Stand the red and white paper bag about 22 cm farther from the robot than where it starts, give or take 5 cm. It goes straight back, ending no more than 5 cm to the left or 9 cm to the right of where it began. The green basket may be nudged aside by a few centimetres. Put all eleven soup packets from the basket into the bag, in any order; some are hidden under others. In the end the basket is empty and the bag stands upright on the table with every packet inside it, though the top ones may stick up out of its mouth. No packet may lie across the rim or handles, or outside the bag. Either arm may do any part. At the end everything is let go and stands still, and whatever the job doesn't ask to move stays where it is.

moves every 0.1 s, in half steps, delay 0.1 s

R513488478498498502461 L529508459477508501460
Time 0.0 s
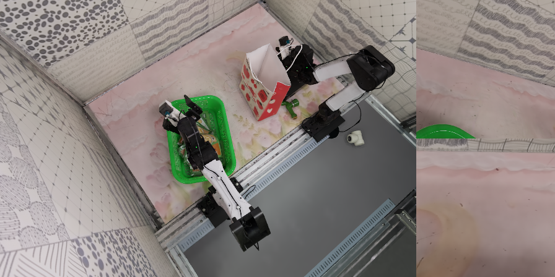C572 R573737442440540569576504564089 L473695348461528588575453548090

R527474459495496503461 L556514418454518505460
R539462441492496507479 L582516382435526507469
R540458435492494509500 L591518368425532509490
R539472431487492505500 L597546361413532506495
R538486426479490502500 L601568354405534502500
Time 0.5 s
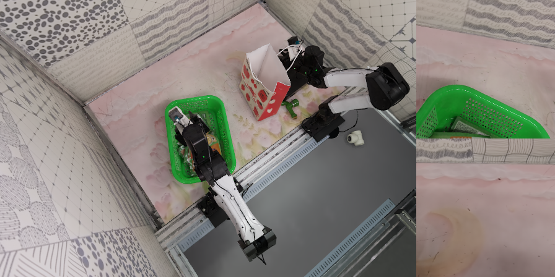C572 R579728434437535569575506566051 L483690332467545583581469549040

R536492426475490501500 L602574348402534502500
R537496424473490500500 L598566339403530504500
R545482405469488504500 L563550374427520505500
R553460386464484507500 L525538409452506506500
R553426374463482511500 L492528443470492506500
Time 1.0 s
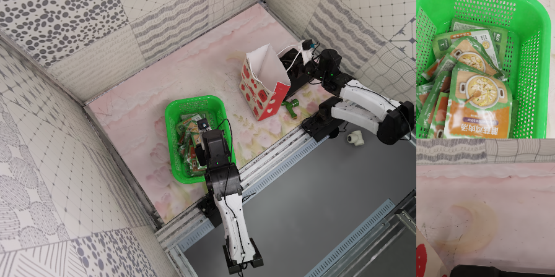C572 R587719420432535564572513568051 L501696311483579559592492537040

R547412367459478512500 L493512468485494505500
R528416367450472512500 L494504480491496502500
R516414368448470515500 L497500487496496501500
R488398381446466521500 L498496491
R467384397448462526500 L498496498
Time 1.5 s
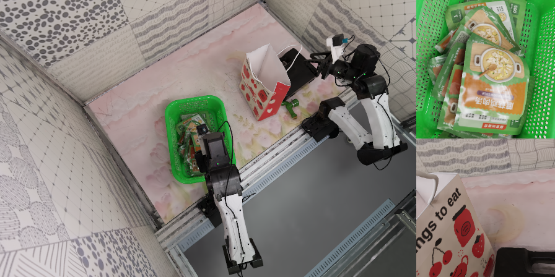C572 R597692401424534556565529571051 L500699306480584550591497541040

R464428429455468519500
R477474456467480511500
R491508474477490503500
R496506481485494503500
R497500485491496502500
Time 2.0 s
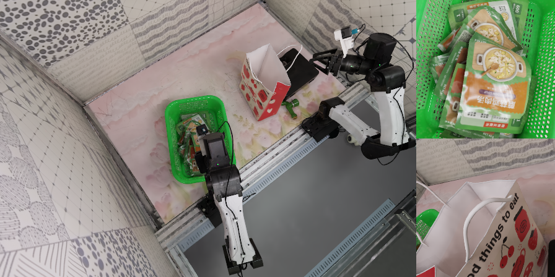C572 R592680391415536539552547571051 L500698306479584550591498541040

R496498489495496503500
R497496493
R497494495
R499494496
R500496498
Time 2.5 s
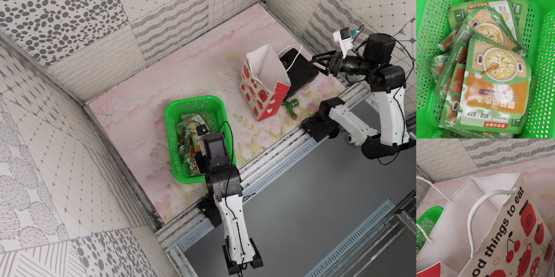C572 R592681390414536536551550570051 L500698306479584550591498541040

hold
hold
hold
hold
hold
hold
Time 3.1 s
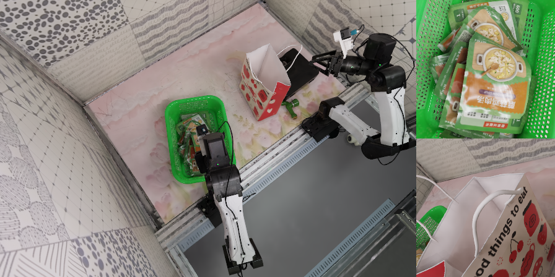C572 R592680389414536535550550571051 L500698306479584550591498541040

hold
hold
R476508505
R455518511
R438526524
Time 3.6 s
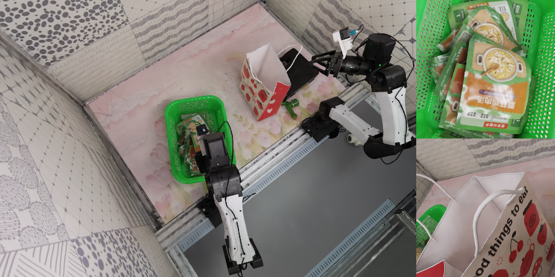C572 R590681387412536531546549573051 L500698306479584550591498541040

R441526555500524502500
R442518572501534504500
R436518568501530506500
R456508554503526507500
R477496540504522509500
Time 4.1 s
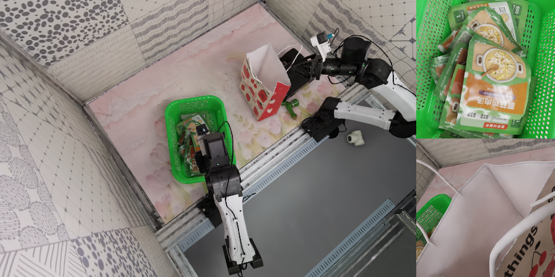C572 R577689389413540528546549574051 L500698306479584551591498541040

R492486527504516509500
R498488520504512509500
R497496514503508507500
R498498512501508504500
R500498510501506504500
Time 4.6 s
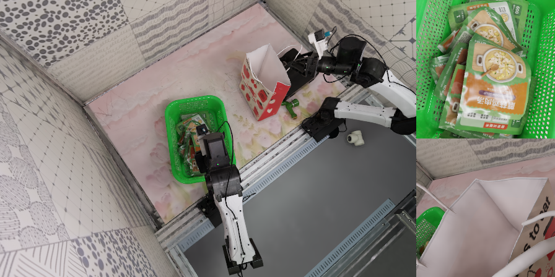C572 R575688393414537534550549572051 L500698306479584551591498541040

R499496504
hold
hold
R500502500500500500460
R500502500498500498460
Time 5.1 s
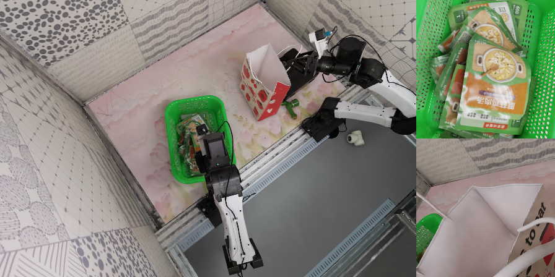C572 R575687394414536536550550571042 L500698306479584551591498541040

R500502498498500498468
R500502500498500498488
hold
hold
hold
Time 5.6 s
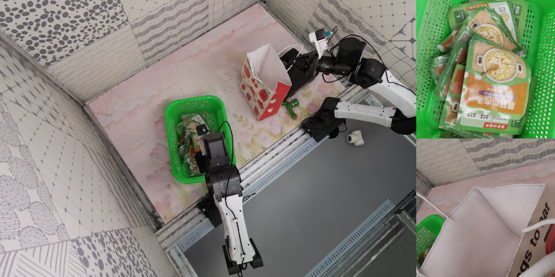C572 R575687394414535536550550570003 L500698306479584551591498541040

hold
hold
hold
hold
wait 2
R500504498
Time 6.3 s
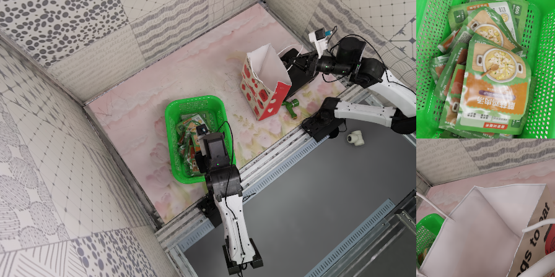C572 R575687394414536536551550570003 L500698306479584551591498541040

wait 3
R494470507 L496504507493504494500
R489436514 L494510517486506489500
R475410531502498502498 L493512525481510484500
R465396540505498507498 L498512528481516482500
R449414559506496509498 L499510524484518480500
R432432569508494510498 L500508520486518479500
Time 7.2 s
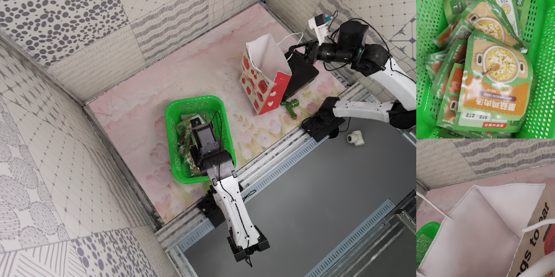C572 R571677400416540537554550568003 L497700311486590542591494542040

R421452581508494510498 L498510520487518475500
R414454586512494513498 L498512520487518473500
R414444588515494517498 L498512520488518471500
R418436589516494520498 L500512520490518471500
R420432587518494522498 L496512520494514468500
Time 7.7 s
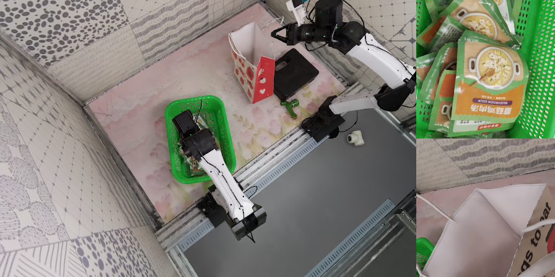C572 R556678418419547535557550565003 L492704317503595532591484538040

R423438586518494520498 L492510517497512467500
R436468568517494518498 L486512517499510465500
R450494553517494516498 L488512518499512465500
R469514528515496515498 L488512518504510464500
R480526516515496515498 L486510517506508464500
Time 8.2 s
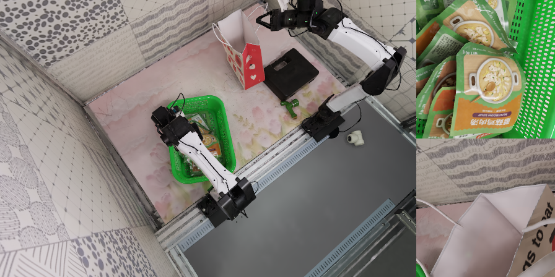C572 R544679432417544535555551567003 L485708322521594529588469537040

R488530510513496515499 L485510515508506463500
R492528507512498513498 L483510515510504463500
R497528505509500508498 L483510513512504462500
R501532506505502503498 L485508513512502462500
R507530508497502514498 L498500510511504470500
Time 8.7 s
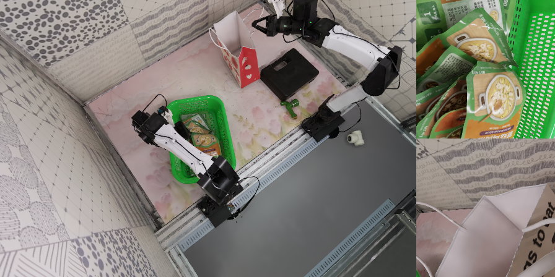C572 R541684433413536534549551571003 L476713326537587532580452537040

R512530509490504527498 L511490504507504479500
R516530510484504536498 L523482499505504485500
R514530509482502539498 L524482495503504486500
R510530508481500541498 L522486494502504488500
R511532506481500541498 L520486494501502488500
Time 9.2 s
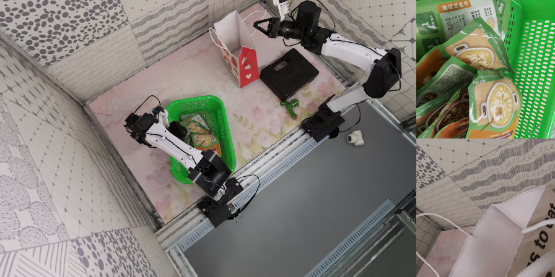C572 R543685434408519534537564567003 L474714328543583534577446534040

R511532506481502543498 L518488494500502490500
R509532506481502543498 L511492494500500492500
R505530505486500530498 L507498495
R505526505491500514498
R505524505495500503498
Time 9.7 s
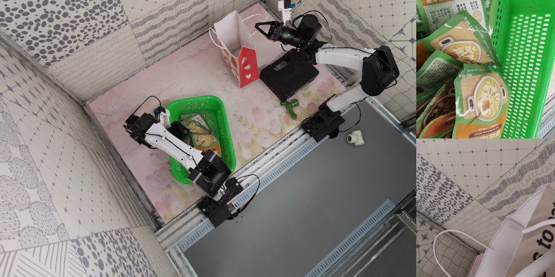C572 R544686434406497533519578559003 L476712327547581534575442533040

R503524503
R503524503
R503524503
R502522502
R502522502
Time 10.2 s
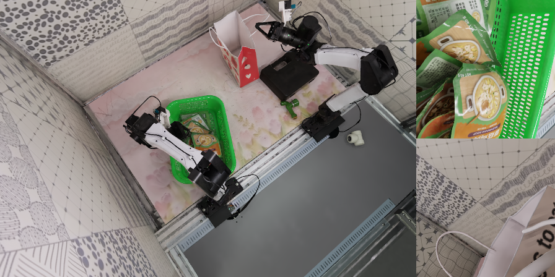C572 R544687434406495533517579559003 L476712327548581534574442533040

R500522502
R500520502
R500520502499502494498
R498520500499502494498
R498520500499502494498
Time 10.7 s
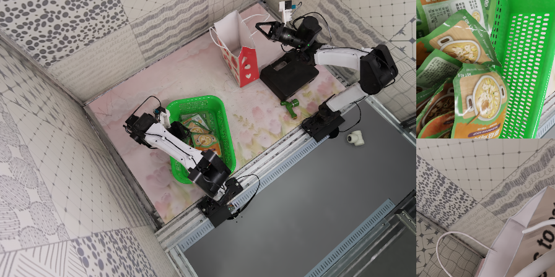C572 R545687434406494533516579559003 L476713327548581534574442533040

R500520502497502493498
R500520502497502493498
R500520502497502493498
R498518502497502493498
R500518502497502493498
R500516502499502494498
R500516502
R500516502
R500518502497502495498
R500518502497502495540 L508532500491500494500
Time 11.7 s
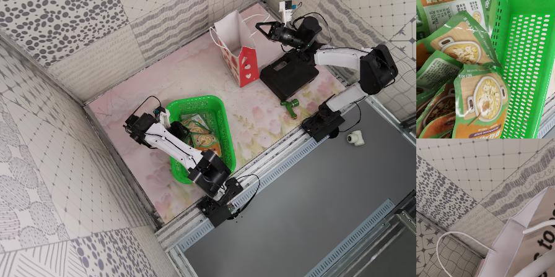C572 R545687434406494533516579559003 L476713327547581535575442533040

R500518502497502493540 L515564499484500490500
R533506489497500497529 L520590500477500485500
R569456474508500512505 L518598502474502486500
R564450458508498491500 L518580510483502494500
R534442446508494471500 L518562512488502499500
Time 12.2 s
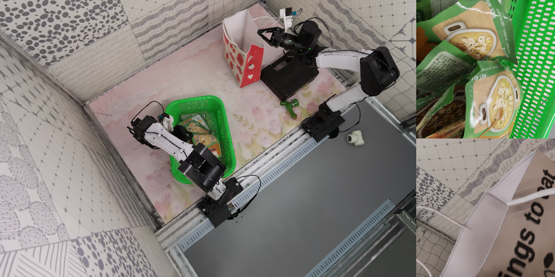C572 R552698435408506538527580554045 L479726326556579525568439541040

R489430445510490451500 L519540514495502503500
R470428451510490441500 L519530516
R466440460510496433500 L521528515
R473460466508502426500 L521528515
R479474473506506422500 L514516513
